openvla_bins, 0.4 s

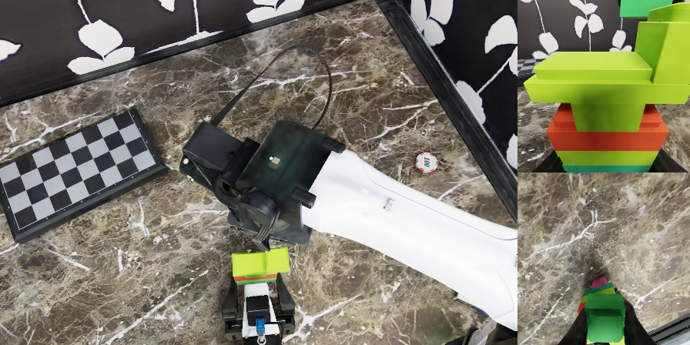R 19 66 619, 2 24 97, 96 26 -8, 31. L -5 165 700, -9 -87 49, 100 -9 3, 63. Camera 763, 0 -39 -92

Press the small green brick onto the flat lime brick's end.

86 168 114 133 107 90 0 128 128 128 128 128 128 59
